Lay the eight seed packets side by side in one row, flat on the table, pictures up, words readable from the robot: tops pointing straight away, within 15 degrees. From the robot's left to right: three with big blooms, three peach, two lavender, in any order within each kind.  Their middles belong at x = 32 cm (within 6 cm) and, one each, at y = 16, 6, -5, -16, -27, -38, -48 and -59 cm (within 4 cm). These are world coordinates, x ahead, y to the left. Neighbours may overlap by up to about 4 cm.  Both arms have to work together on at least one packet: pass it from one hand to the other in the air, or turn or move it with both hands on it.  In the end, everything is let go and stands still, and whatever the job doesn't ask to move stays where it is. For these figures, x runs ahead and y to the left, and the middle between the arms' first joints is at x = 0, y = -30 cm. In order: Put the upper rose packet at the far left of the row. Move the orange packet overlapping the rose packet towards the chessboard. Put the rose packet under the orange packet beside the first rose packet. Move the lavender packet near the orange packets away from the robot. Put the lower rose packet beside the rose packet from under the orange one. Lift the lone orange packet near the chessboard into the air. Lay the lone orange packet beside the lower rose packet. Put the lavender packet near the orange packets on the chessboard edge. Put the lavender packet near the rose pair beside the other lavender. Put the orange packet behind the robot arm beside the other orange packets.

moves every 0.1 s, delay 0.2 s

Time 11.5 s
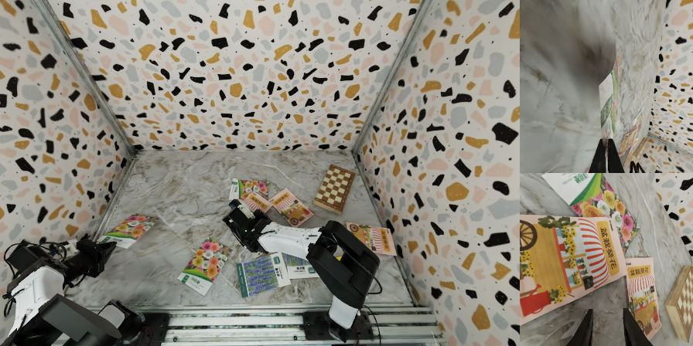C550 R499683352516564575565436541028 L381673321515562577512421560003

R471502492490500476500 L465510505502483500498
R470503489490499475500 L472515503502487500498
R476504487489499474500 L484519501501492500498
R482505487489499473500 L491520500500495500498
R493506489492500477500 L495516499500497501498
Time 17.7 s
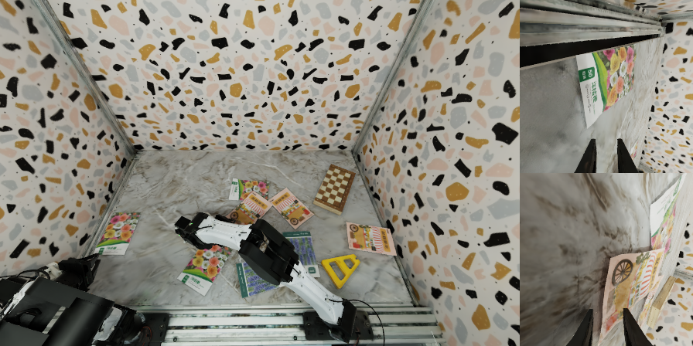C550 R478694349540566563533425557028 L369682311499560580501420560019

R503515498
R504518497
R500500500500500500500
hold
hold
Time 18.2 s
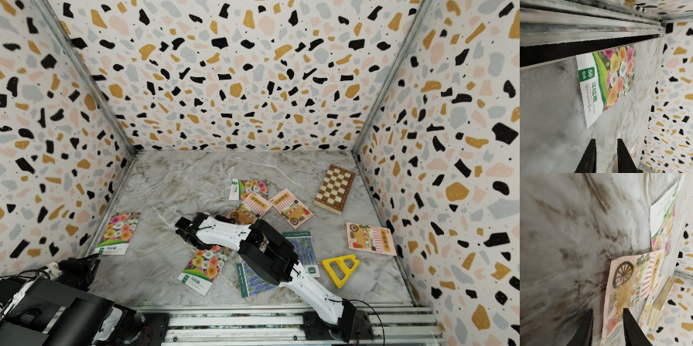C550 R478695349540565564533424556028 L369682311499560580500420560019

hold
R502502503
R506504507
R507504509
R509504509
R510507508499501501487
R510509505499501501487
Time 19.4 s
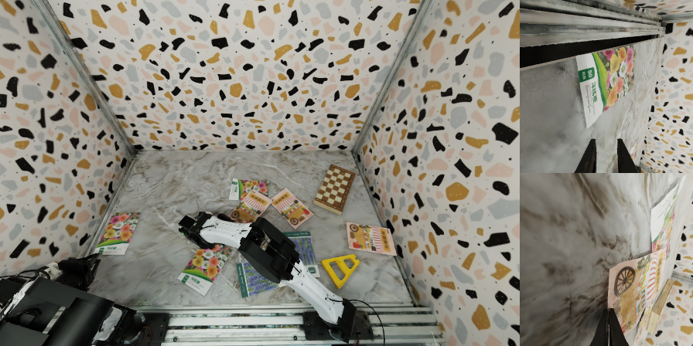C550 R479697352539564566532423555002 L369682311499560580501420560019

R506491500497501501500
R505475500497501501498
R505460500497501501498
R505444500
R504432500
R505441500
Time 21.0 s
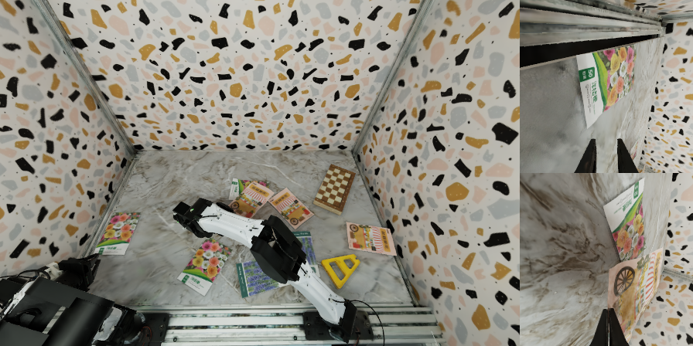C550 R480678352539566564534425557002 L369682311499560580500420560019

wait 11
R506503491500494500498 L511500509500505500500
R513505481500488500498 L523500518499511500500
R519505471499481501498 L533500525499515500500
R511497471501478506498 L533499526499515501500
R496494480502480508498 L522500518499509502500
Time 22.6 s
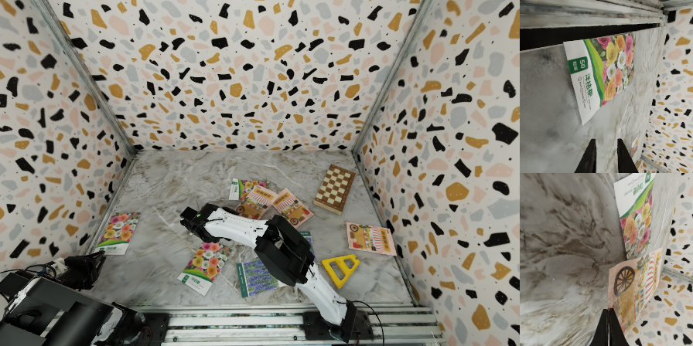C550 R488682348540566564526425561002 L374682315506559580505420559019

R491499479501479509498 L520500518499509502500
R495506475499477507498 L522500521498510503500
R499509475497480505498 L519499519499509503500
R498505473497479506498 L520500521499510503500
R496503473498477508498 L520500523499509502500
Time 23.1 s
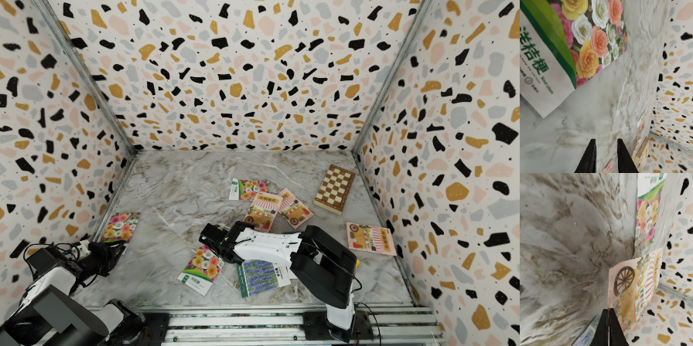C550 R497682337524566571511426566002 L387682324523560577517420558019

R498505474497480506498 L518500521499509502500
R497506474497479505498 L519499523499509503500
R494507476497479506498 L518496527500510504500
R495509478497482505498 L514494526501509504500
R492510483497486505498 L514493529502509504500
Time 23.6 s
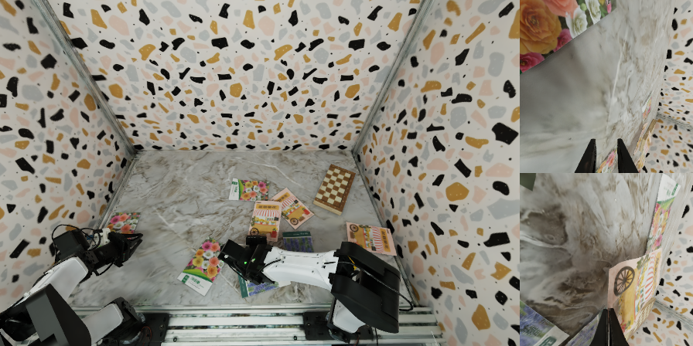C550 R504684327506568573498427568002 L399684331536562570526422556019

R486511488498489505498 L517493531502510504500
R486511490498491505498 L516494528502509504500
R487512492498493505498 L518493530502510504500
R485510495498495505498 L519493531502511504500
R485509496498496505498 L516494529502509504500
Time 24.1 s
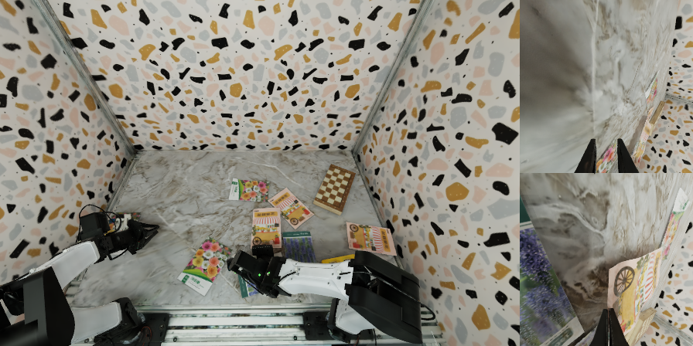C550 R507689322497569572489428569002 L410684339547563561537423552019

R486510496498496504498 L519494530503510503500
R488513495497496503498 L522495530503511503500
R490513494497496502498 L518495528502510503500
R490512495497497502498 L522494530503512503500
R489511495497497502498 L523495530503513503500
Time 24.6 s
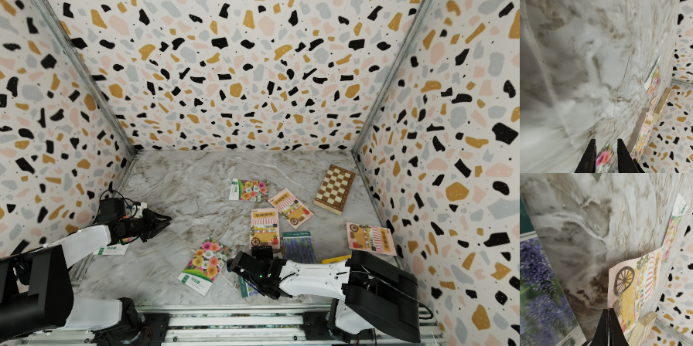C550 R506690322495568573490427568002 L420684348556564552546423545019

R490511495497497502498 L520497525502511503500
R490510495497497502498 L525498524501513503500
R491509494497497502498 L527498524500514503500
R491509495497497502498 L523499522500513502500
R491509494497497502498 L525499522500514502500
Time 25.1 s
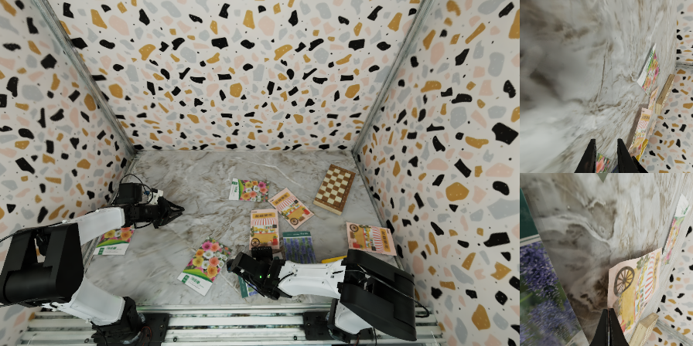C550 R505692322494568573490427568002 L430683358563564544553424537019

R491509494497497502498 L527500521499515502500
R491508494497497502498 L524500519500513501500
R493507495497497501498 L529499519500515501500
R495504497498498501498 L531500518499516500500
R497502499 L526500517499514500500
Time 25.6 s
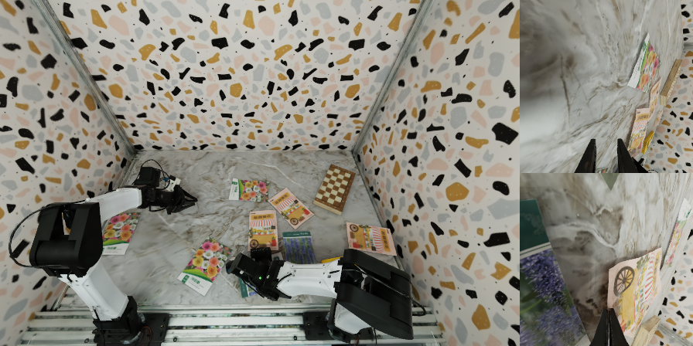C550 R504693321493569572489428568002 L441683368568566533560425527019

R498498502499500500514 L529500517499516500500
R499495504500500500513 L530501516497517500500
R499494505500500500511 L526500515498515500500
R500493501 L530502514498516500500
R499492497 L531502511496517500500
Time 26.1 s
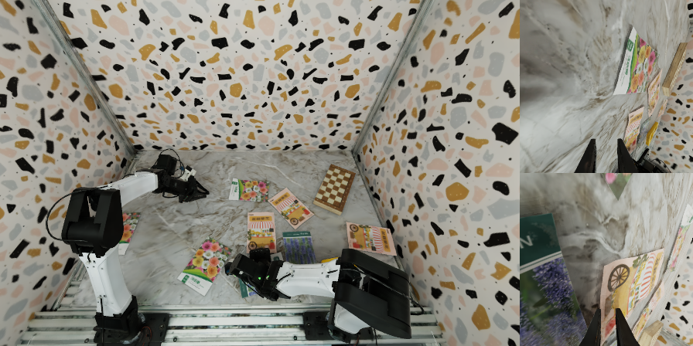C550 R503694321491571570489429570014 L452683378572567520565426516019

R500491497 L526502511497514500500
R501485493 L527505510496516500500
R502479489 L528508508495516501500
R502480492502502502500 L521507508496513500500
R502473497502503502500 L516513497495510500500
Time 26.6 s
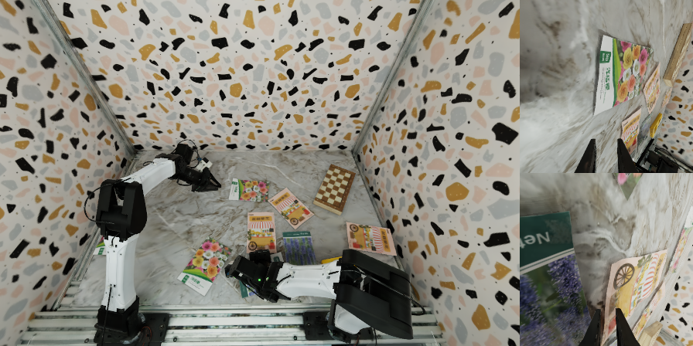C550 R503694319491572569486430570014 L463683387573568508568426504019

R504468503502504501500 L509516490493508500500
R503469504503504501500 L506512493495506500500
R503473511503504501500 L504511496497504499500
R505482516502504500500 L503508493497503499500
R506485519502503499500 L503507495498503499500
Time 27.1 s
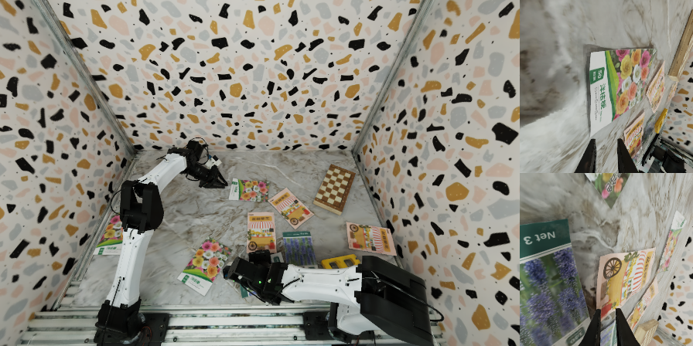C550 R502687316489572569487430570014 L468687390573568500568427498019

R504484519502502500500 L503507495498502499500
R500485516 L503508495498502499500
R498486512 L503508495498502499500
R497487512 L503508495498502499500
R497488512 L503508496498502499500
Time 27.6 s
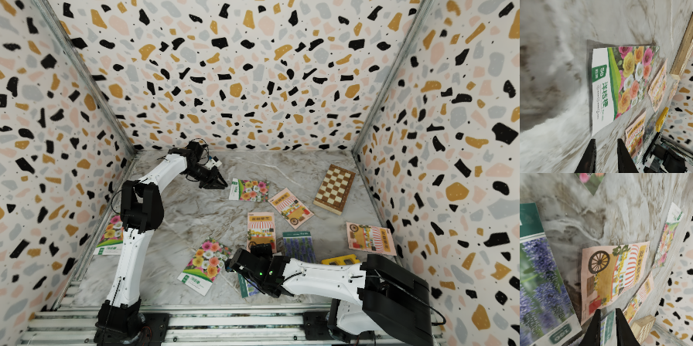C550 R504685321492571570488430570014 L468688389573569499569427499019

R496488514 L504508496498502499500
R496488514502501502500 L503508496
R495488512502501502500 L503506497
R496490509 L502503498
R497492507 L501502499
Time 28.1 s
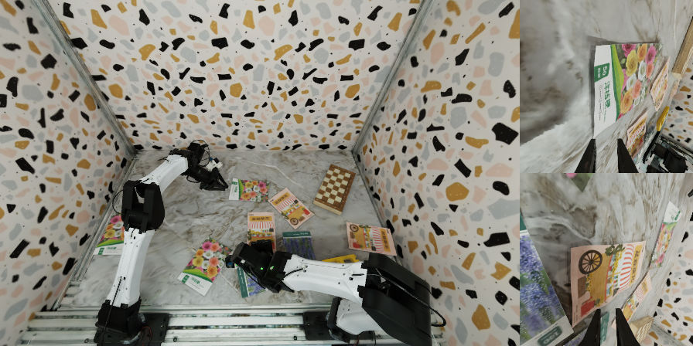C550 R504684324491571570487430570014 L468689389573568497568427499019

R498493506 L501502499
R498493506
R498493506 L501498501
R498493505 L501496501
R499496503 L500497501
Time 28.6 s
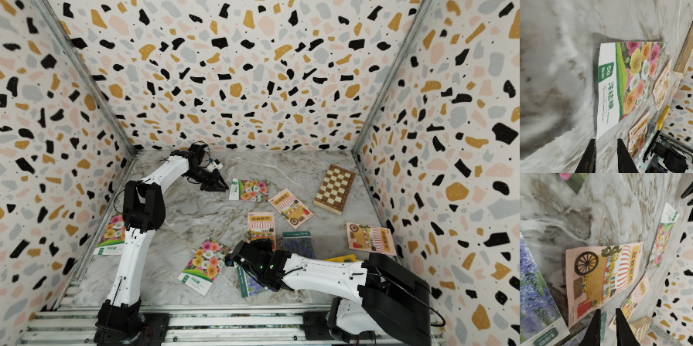C550 R504683324491571570488430570014 L469691388573568496568427499019

R500498502 L500498501
L500498501
L500498501
hold
hold
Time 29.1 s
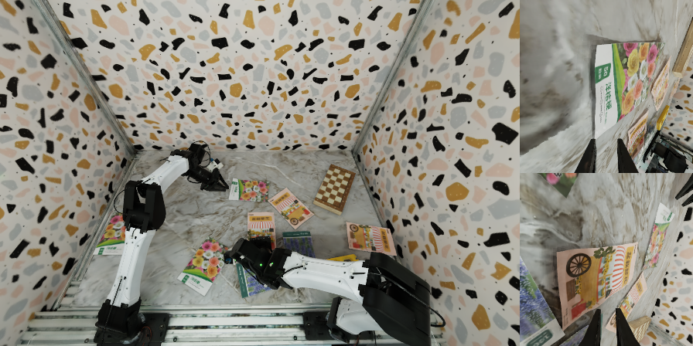C550 R503682326491570571489429569014 L469690388573568496568427498019

hold
L501501499
L503502498501499500500
L505504498
L506504497500498500500
L505499501502498499500
L502498503503498499500
L500496503503498499500
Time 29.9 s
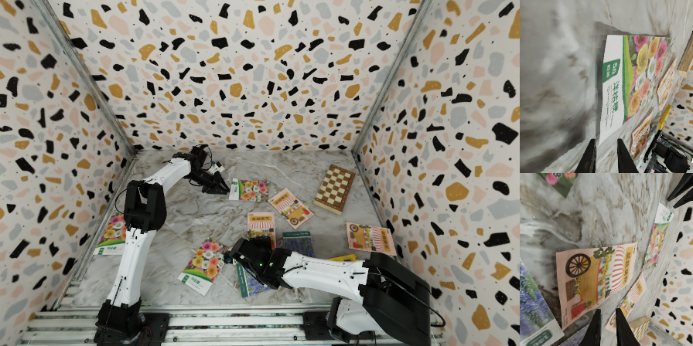C550 R503682326491570571489429569015 L470694387573568494568427500019

L499496504503498499500
L499497504503498500500
L498499503502498501500
L497502502502498501500
L497505502501498502500
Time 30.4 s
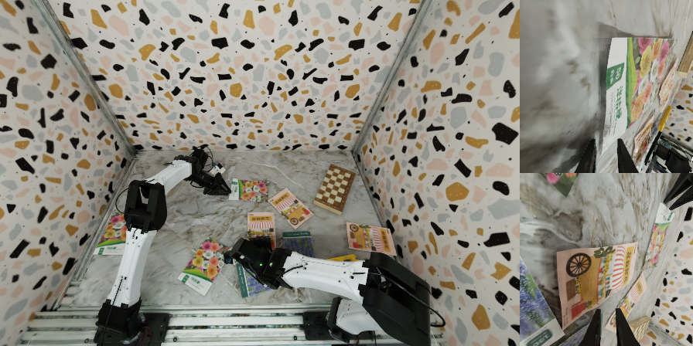C550 R503682326491570570489429569015 L471696387575566495567425499019

L496507501501498502500
L495509501501498503500
L495512500500498503500
L494514500500497504500
L500500500500500500500
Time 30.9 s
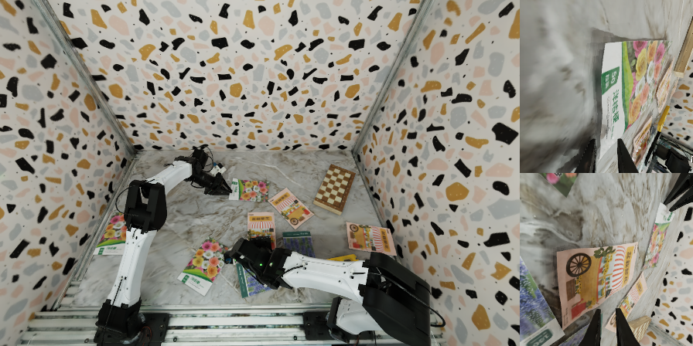C550 R503682326491570570489429569015 L472696388577564496564423497019

L500500500
hold
hold
L504505499
L508507499
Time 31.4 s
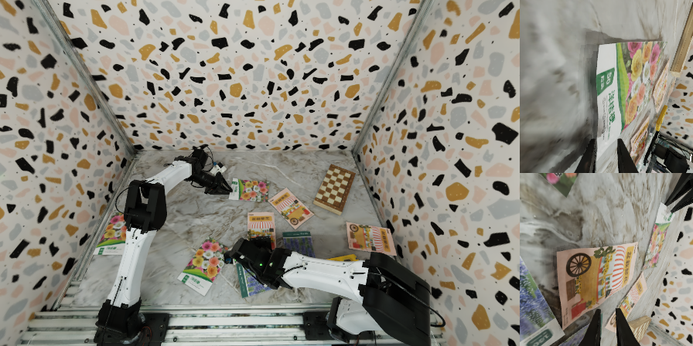C550 R503682326491570570489429569015 L473695388577563497563423497019

L512507499
L512507500
L508509501500498501491
L503511503500498501491
L499513503500498501485
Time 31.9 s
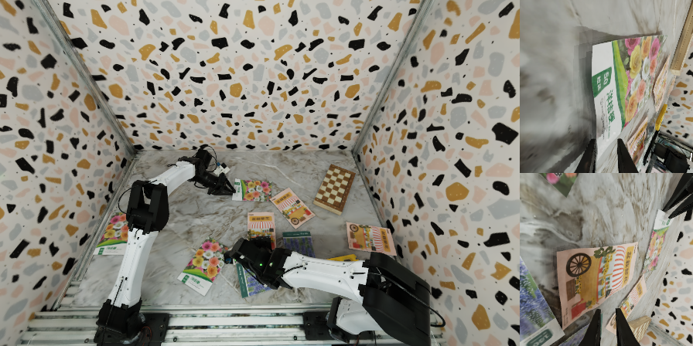C550 R503682326491570570489429569015 L477695386577563495563422496017

L498514502499498501490
L498514501
L498512500498498502500
L498505500498498502500
L498498500
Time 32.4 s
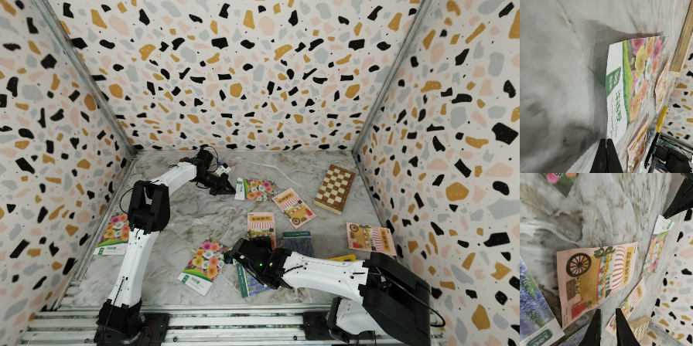C550 R503682326491570570489429569015 L478696387578563496562422495001

L498482500
L498467500
L498450501
L498440501
L497452499
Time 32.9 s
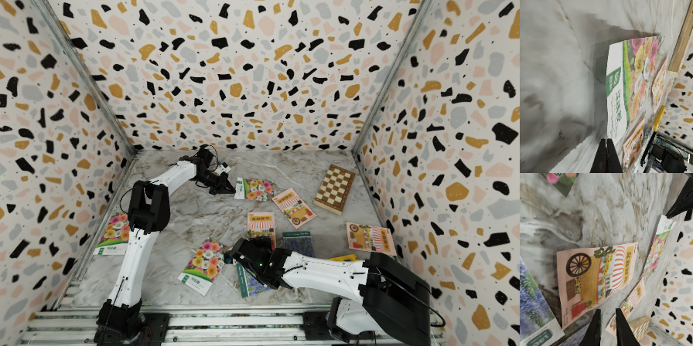C550 R503682326491570570489429569015 L478693387578563495563422497001

L497466497
L497480495
L497483497
L498482500
L498482501503499501500
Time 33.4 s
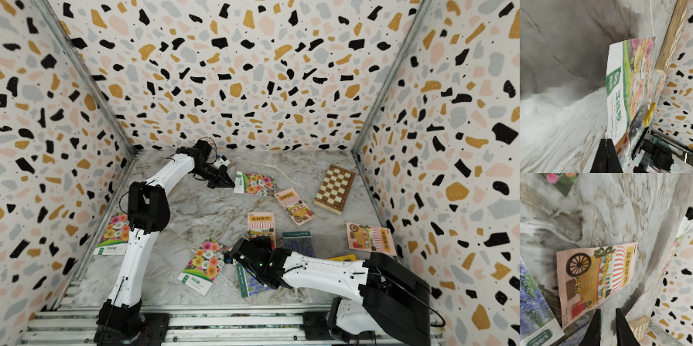C550 R503682326491570571489429569015 L478684387577563494563422498001

L499482502504499500500
L499483503504499500500
L500489502
hold
L500506500
